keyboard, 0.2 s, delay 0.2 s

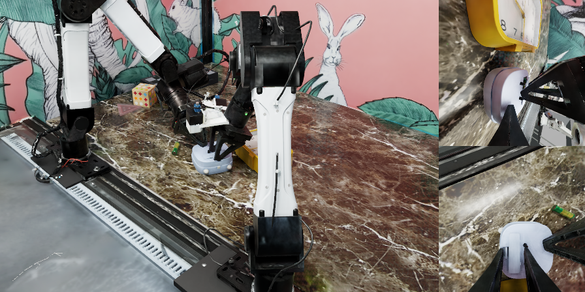R -5 528 855, -44 90 -6, -34 -10 94, 30. L -42 531 908, 50 57 -66, 26 -82 -51, 0. Camera 579, 0 51 86, 100 0 0

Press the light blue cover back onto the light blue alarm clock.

R> x7
